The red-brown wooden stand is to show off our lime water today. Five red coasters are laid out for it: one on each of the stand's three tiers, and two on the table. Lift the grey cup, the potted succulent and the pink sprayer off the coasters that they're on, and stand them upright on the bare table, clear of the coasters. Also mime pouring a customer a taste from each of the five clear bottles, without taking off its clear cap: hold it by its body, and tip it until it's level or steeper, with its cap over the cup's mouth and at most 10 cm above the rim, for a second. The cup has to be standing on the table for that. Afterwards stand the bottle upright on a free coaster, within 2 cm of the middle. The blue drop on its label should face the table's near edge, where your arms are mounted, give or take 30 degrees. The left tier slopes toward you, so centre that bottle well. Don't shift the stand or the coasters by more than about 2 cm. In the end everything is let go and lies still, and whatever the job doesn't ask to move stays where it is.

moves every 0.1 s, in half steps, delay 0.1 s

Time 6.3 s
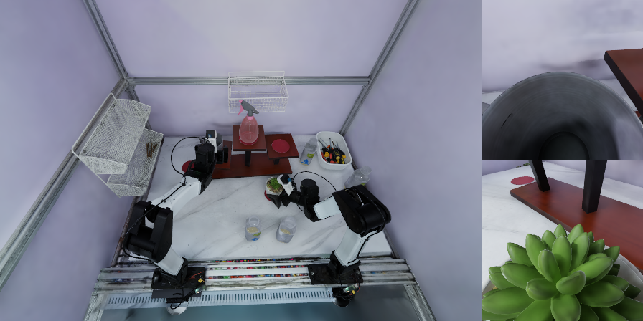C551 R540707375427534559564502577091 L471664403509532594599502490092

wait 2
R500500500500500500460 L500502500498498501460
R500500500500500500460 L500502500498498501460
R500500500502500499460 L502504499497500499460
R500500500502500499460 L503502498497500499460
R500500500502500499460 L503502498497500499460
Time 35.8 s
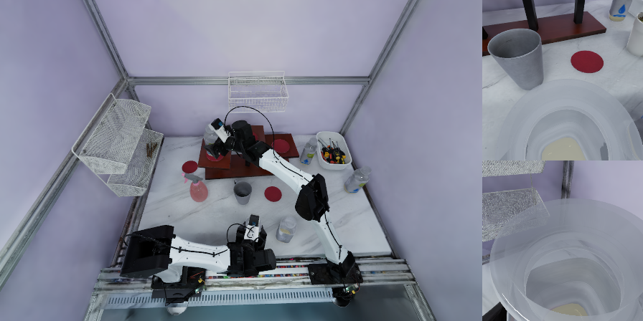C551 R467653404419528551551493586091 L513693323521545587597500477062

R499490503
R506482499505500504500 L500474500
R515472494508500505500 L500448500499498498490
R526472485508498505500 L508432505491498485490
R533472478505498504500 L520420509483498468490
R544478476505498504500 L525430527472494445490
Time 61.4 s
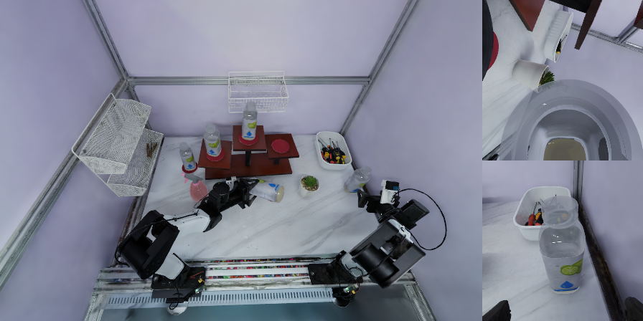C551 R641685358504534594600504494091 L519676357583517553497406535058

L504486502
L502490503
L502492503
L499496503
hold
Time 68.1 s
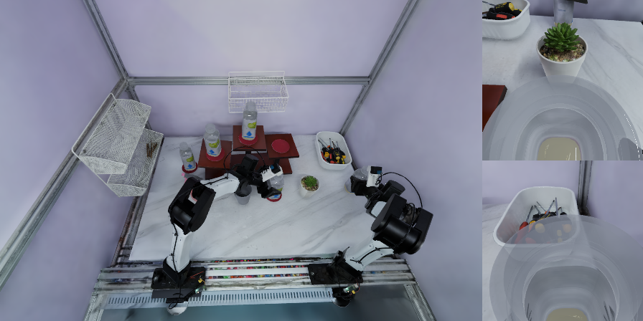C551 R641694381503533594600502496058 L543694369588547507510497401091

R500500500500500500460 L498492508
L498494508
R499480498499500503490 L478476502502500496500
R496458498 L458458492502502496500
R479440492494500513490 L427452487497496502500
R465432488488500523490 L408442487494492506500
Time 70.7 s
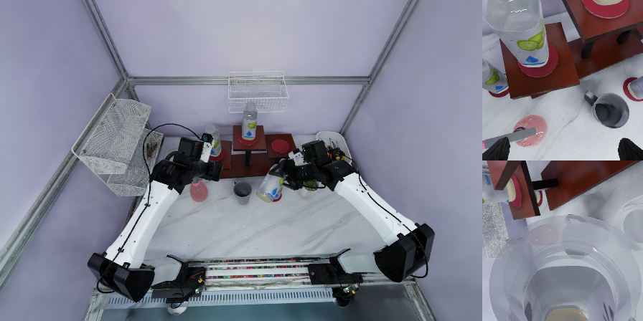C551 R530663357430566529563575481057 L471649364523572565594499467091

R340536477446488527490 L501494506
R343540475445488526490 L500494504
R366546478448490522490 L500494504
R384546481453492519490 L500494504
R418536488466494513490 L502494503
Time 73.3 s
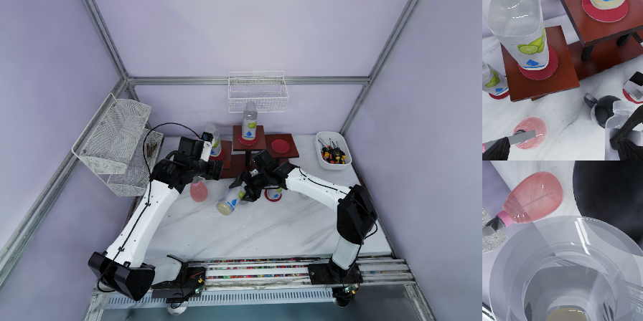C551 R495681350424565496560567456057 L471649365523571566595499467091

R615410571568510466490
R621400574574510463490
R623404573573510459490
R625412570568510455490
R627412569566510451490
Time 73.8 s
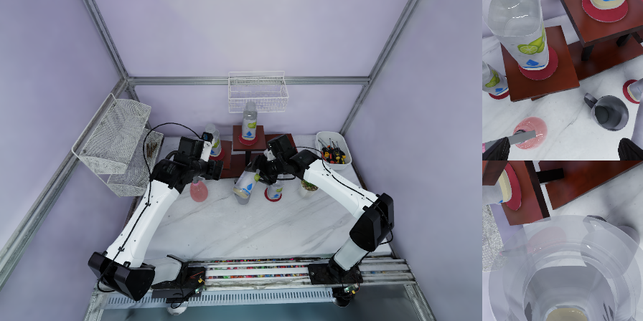C551 R513665366438572530570569480057 L471649365523571566595499467091

R628408570568510450490
R627400573569512447490
R626394574569512447490
R622400583569514445490
R620410589567516441490
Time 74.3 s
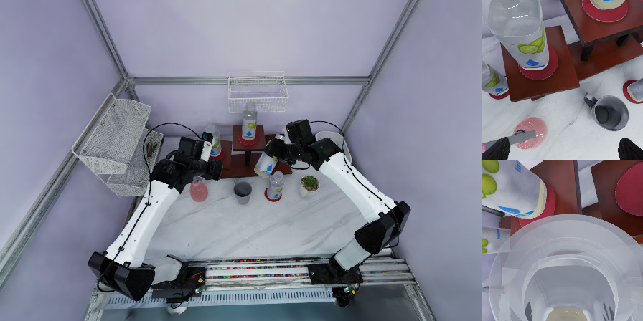C551 R533649382460568562586551500057 L471649365523571566595499467091

R613422600565522441490
R605424610566524440490
R581436624565528445490
R561452634564532450490
R536478623556530462490
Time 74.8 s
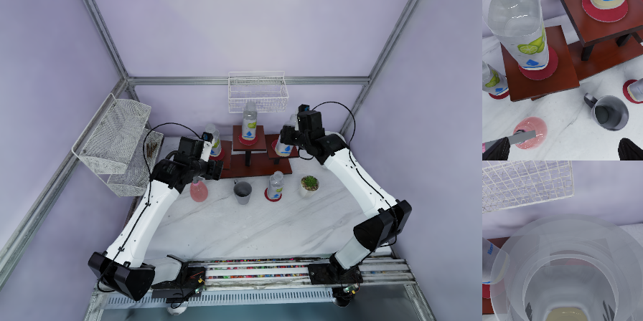C551 R550639402488550586598518503057 L471649365523571566595499467091

R521492606548526471490
R516510574536520483490
R509518550529516490490
R510526524519512496490
R509528511512508500490
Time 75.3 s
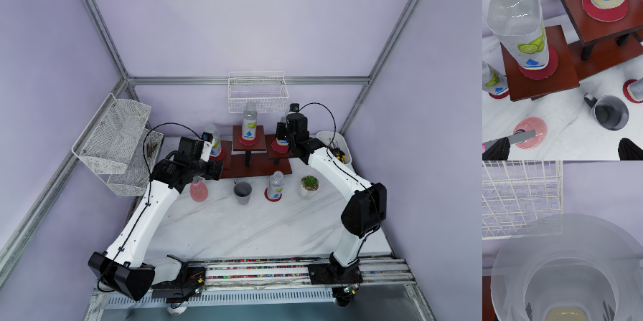C551 R552645418503533594600502496057 L471649365523571566595499467091

R509524504507506500490
R507522503505504501490
R503516501505502501490
R502514499
R496508498502500503490
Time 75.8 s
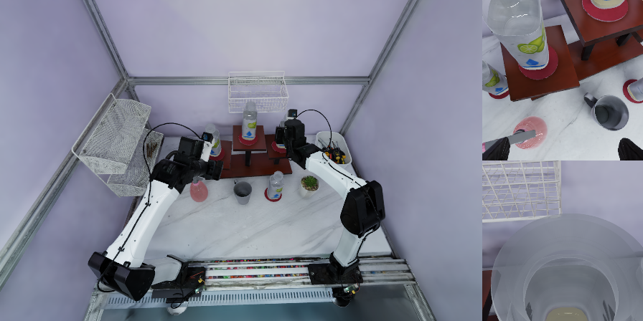C551 R552652419504532595600501495057 L471649365523571566595499467091

R496502498502498503490
R496500498
R496500498
hold
hold
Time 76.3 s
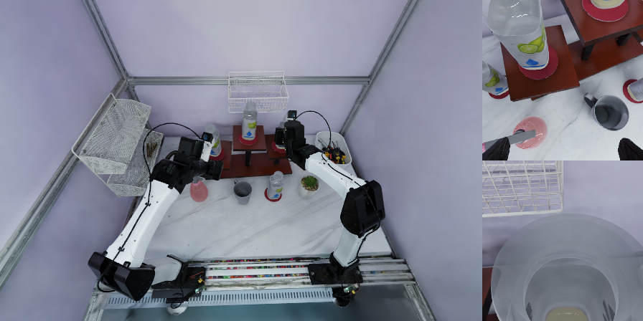C551 R551653419503532595600502496057 L471649365523571566595499467091

R499498498502500503536
R499500498502500503536
R501498497502500503529
R500502496
R501502495
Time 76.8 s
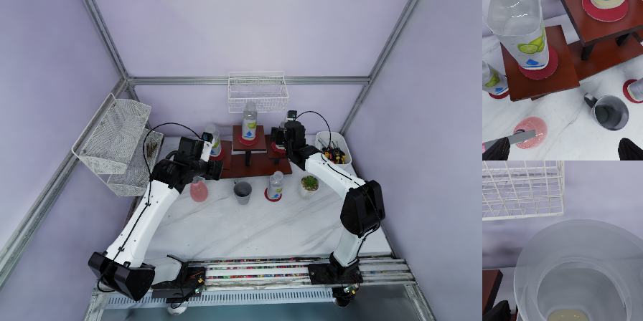C551 R551652419503530595600503496091 L471649365523571566595499467091

R502498496
R502496496
R504482475
R507466454501502502500
R507466430498504501500
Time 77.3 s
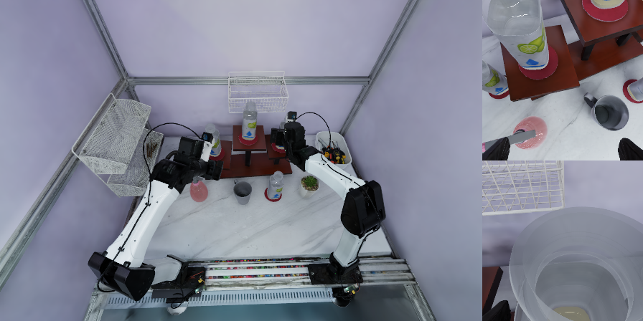C551 R551653417502531595600503496091 L471649365523571566595499467091

R510470419497506499500
R512480414496506498500
R512490414494506494500
R511496436494506494500
R509498457497506495500
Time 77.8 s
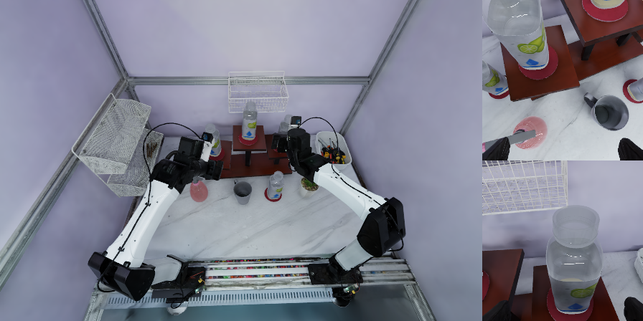C551 R549645401500529596600505498091 L471649365523571566595499467091

R514506480497506495500
R514514492494506494500
R512512497494506494500
R512508497497506495500
R511506498497506495500
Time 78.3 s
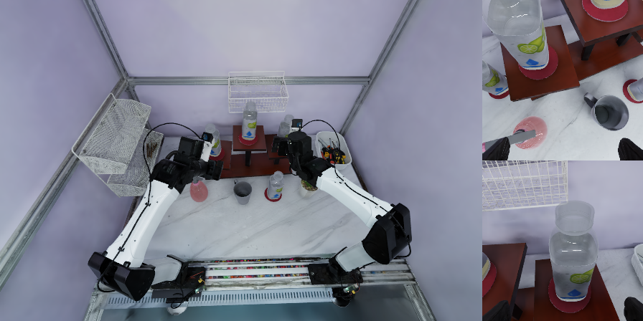C551 R549645398500530595600505498091 L471649365523571566595499467091

R511506498497504495500
R508506498
R506504499
R504500500
hold
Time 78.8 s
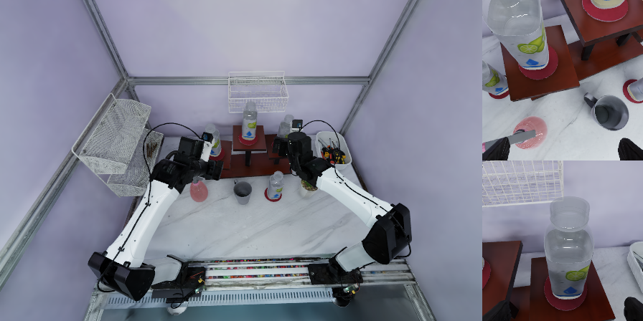C551 R551646397503531595600503496091 L471649365523571566595499467091

hold
hold
R500496500
R498496501
hold
R500496500
hold
hold
hold
hold
R498496501
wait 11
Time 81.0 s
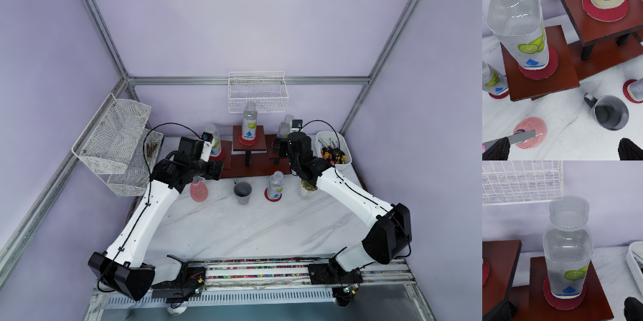C551 R551645397503531595600503496091 L471649365523571566595499467091

hold
hold
hold
hold
hold
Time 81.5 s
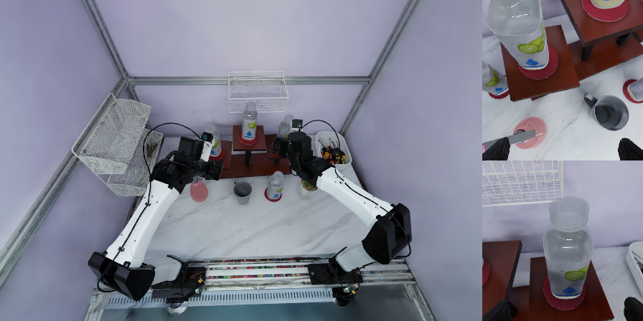C551 R551645397503531595600503496091 L471649365523571566595499467091

done
